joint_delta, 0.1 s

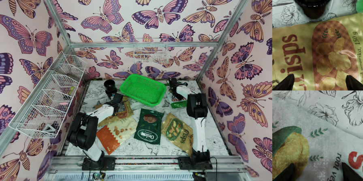R joints 8 139 108 -39 35 56, 542 -332 18, 35 -52 -78, -82 -57 1, 75. L joints -19 95 54 -21 -17 -28, 375 230 65, 52 13 -84, 24 -97 0, 79. Camera -118 67 883, 64 0 -77, 0 -100 0

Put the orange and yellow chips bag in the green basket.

R501467581383498501498 L500500500500500500499
